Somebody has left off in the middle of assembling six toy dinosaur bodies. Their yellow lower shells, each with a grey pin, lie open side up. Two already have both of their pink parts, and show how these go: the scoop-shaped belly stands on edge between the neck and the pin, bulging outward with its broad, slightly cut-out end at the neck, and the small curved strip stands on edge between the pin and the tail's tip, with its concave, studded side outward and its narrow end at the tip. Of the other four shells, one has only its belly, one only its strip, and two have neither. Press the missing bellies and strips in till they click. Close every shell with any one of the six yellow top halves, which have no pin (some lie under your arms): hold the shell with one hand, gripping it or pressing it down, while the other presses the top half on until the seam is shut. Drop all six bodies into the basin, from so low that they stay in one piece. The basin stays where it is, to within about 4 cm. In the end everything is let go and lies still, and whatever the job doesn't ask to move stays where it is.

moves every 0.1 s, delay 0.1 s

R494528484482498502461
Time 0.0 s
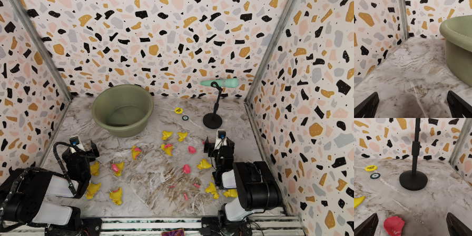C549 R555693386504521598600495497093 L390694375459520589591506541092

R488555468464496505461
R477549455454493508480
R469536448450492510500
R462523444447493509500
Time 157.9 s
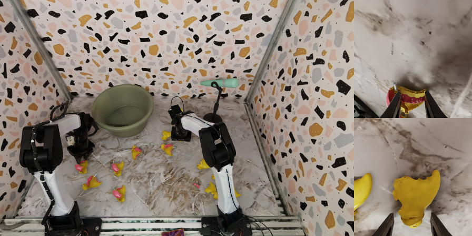C549 R510717398500597525600502492049 L388716362479593471560536572031

L500512496496500500490
L500511497496500500490
L500510497496500500490
L500510497496500499490
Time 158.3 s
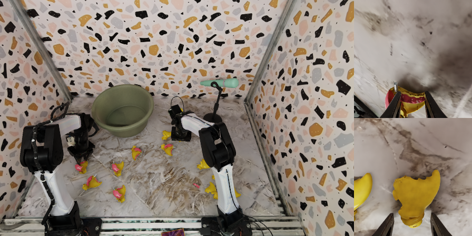C549 R510717398500597525600502492049 L388716362479593470560536571031

L500510497496500499490
L500509498497500499490
L501508498
L501507498
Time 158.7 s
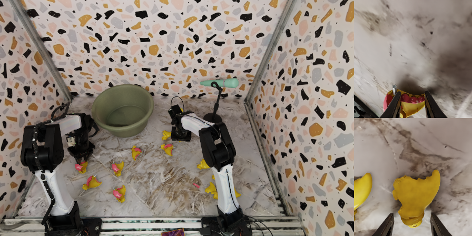C549 R510717398500597525600502492049 L388717362479593469560537571031

L501507498
L501507498
L501507498
L501507498
L501507498
L501507498
L501507498
L501507498
L500504499
L500502499
L500502499498499500514
L500502499498499500505
L500502499
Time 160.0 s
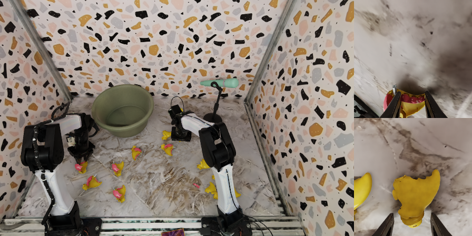C549 R510717398500597524600502492049 L388717361479592468560538570035

L502502501
L502501502
L502501502
L502501502
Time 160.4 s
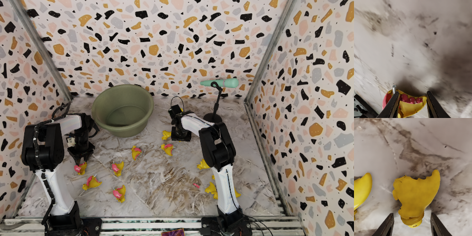C549 R510717398500597525600502492049 L387717361478592467560539570036

L503499500
L504497499499499499500
L505493500499499499509
L506490500499499499509
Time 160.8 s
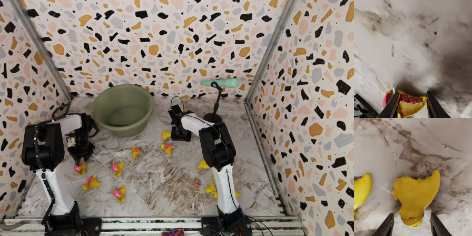C549 R510717398500597525600502492049 L387717361478592466560540569038

L509485502499500497506
L512482504500501495500
L515481508503501488500
L518483509505502482500
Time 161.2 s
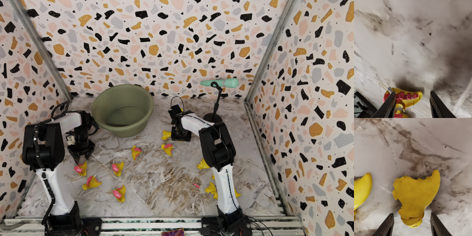C549 R510717398500597525600502492049 L388715363481592467560538571045

L512484506512499471500
L503483503518497462500
L492480500530495457475
L490479499540495457475
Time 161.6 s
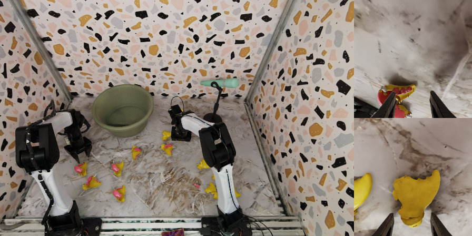C549 R510717398500597525600502492049 L389713363508596474562516577039

L491480500549497462487
L491480504557498468500
L491482503558498478500
L490482501557496486500
